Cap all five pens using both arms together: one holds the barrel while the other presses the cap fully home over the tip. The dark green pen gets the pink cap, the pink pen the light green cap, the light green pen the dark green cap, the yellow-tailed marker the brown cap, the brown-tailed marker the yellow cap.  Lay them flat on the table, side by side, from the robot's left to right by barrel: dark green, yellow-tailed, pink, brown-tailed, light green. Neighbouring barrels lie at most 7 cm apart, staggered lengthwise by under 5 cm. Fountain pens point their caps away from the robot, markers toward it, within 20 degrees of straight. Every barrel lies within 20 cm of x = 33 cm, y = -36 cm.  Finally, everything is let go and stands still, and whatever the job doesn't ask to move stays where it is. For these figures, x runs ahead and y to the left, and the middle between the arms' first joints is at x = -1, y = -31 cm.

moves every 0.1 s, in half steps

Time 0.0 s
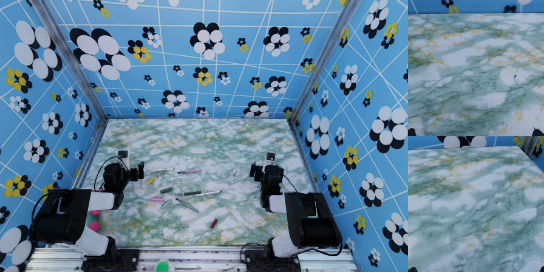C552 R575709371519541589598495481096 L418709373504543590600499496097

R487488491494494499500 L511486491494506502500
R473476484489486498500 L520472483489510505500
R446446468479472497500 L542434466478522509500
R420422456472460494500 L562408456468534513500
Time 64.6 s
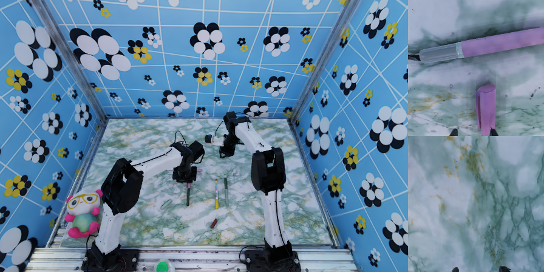C552 R521713385473596504518501598031 L480718350500600500600500492028

R351482433506464506500 L399422403508564495500
R356492430502466503500 L401454404512582493514
R359500426501466502500 L414476417515594490514
R375506437501470502500 L446498444517594489507
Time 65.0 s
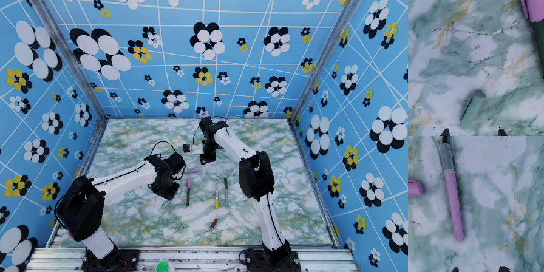C552 R497710375470596501497498600031 L462712330500600500589500455042

R390518446498476501500 L473508465519590488500
R433542465494486499500 L502518496516564488500
R463564476491494496500 L517526513514540489500
R489558486491500496500 L524512523511522488500
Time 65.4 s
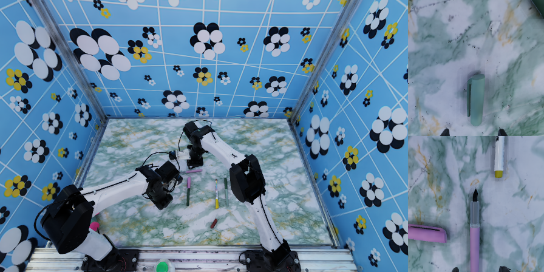C552 R484711369469595500486496599031 L459717326503600503571500430042

R497546492493502497500 L520504520510510489500
R499538491493502497500 L513498513506504491500
R499534491493502497500 L510496508505502492500
R502532492493502497500 L508494505503500493500
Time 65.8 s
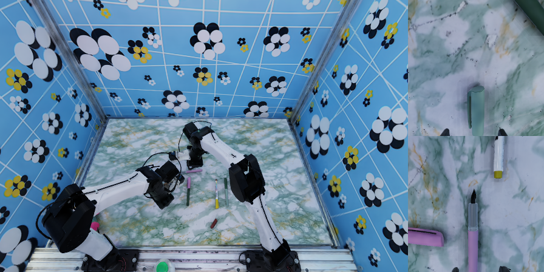C552 R484713370469595500486495599031 L460718328505600505569501428042

R501532490491502496500 L508494505503500493500
R502530492492502495500 L507494503
R500522493493502497500 L504494502
R501510494 L504494500
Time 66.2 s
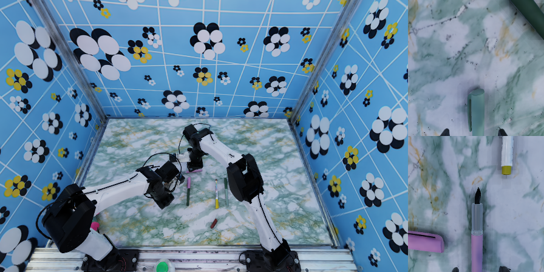C552 R485717369471596497486498599031 L461718328505600506569501427042

L504492500
L503494501
R499496498 L503496501
R499496498
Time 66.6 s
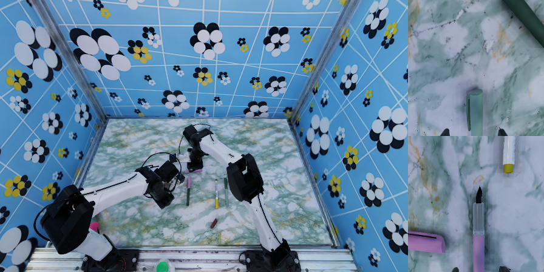C552 R485717369471596497487499599031 L461717328507600507569500427042

R497496499
R500496500
R498496501
R498496501
R497496499
R497496499
R498512501
R498526504
R498540504
R498548504
R498548504 L498516501
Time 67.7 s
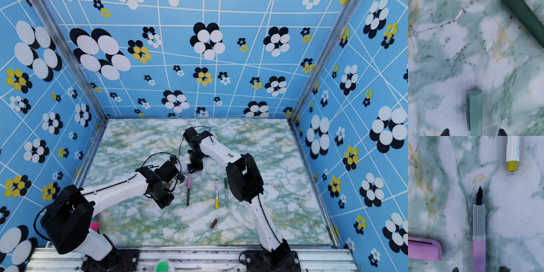C552 R485721369471596497487499599031 L461717328507600507569500427042

R497546502 L498532501
R497540502 L497544499
R495534503 L497552499
R497526502 L499548503
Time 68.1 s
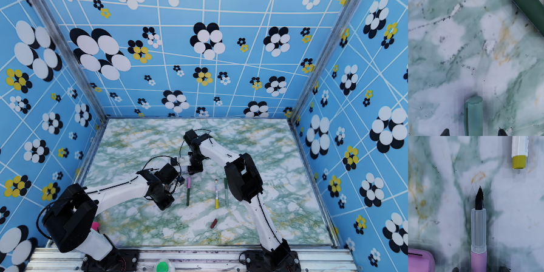C552 R485725369471596498487498599031 L461722328507599507569500427042

R498522501 L500542504
R499518498 L500534504
R499516498 L499530503
R499516498 L498524501
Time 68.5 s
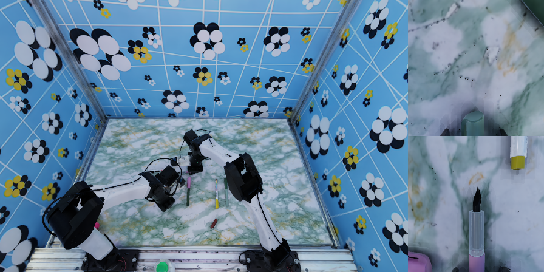C552 R484725369471596498487498599031 L462725328508599508569500427042

R499516498 L497520499
R499516498 L497516499
R501514497 L496514498
R501514497499498498468 L493514497496498505460
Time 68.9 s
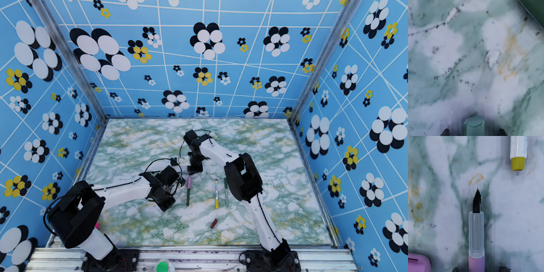C552 R484726369470595497487499599022 L462726329509599508569500427030

R502514496499498498468 L493514497496498505460
R504512500501498497488 L494514494496500505482
R504512500501498497490 L492514495496500505485
R504508500501498497490 L492508495496500505485
R504504500501498497490 L492504495496500505485
R506478498 L492478495496498505490
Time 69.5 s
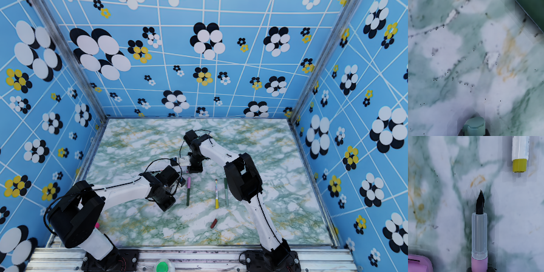C552 R484726369469595497487499599010 L462726329509599508569500427017

R506454498 L491454494496498505490
R512428474491518508490 L480424498499476498490
R515402453484538520490 L473398505505452490490
R520404419468564535490 L478410528508418479490
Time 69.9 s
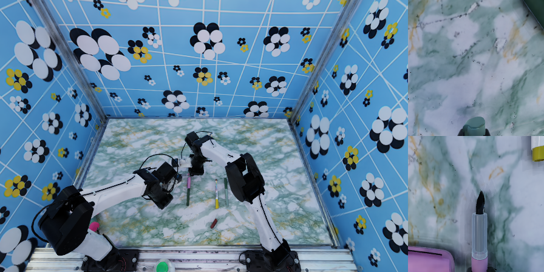C552 R487725362469595491496508600010 L459717329509599510577499436017

R517402404459582547490 L491436546506392472490
R508412408453594556490 L513468565501378464490
R498422414446596560490 L531480580499372458490
R489430419438592558490 L553484599502372451490
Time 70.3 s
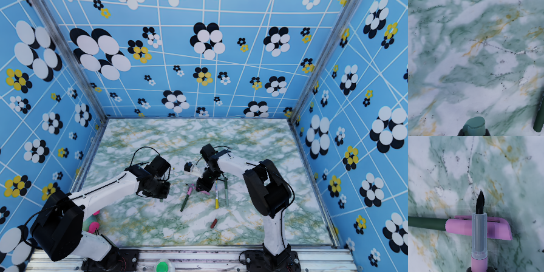C552 R495722341449584483536538585010 L459713337515597517598487487017

R486432421433586559490 L569484613502372447490
R481430436435574555490 L580486608503388448490
R478430450439562550490 L586484602503402453490
R464428492457544541490 L580482570505430464490
